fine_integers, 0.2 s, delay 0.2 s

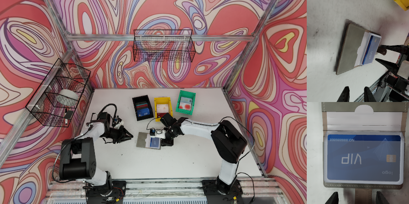R 251 -1 25, 2 38 -92, 99 -11 -2, 46. L 255 195 84, 11 -74 -67, 20 -64 74, 16. Camera -130 61 878, 64 -1 -77, -1 -100 0
25125,-102,2513,-21178,-18850,-3962,4631,25517,19492,8353,22799,2910,187,1588

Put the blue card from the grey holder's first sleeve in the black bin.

25770,412,2371,-21255,-18623,-4353,4748,26898,15951,6629,21102,160,-327,1501
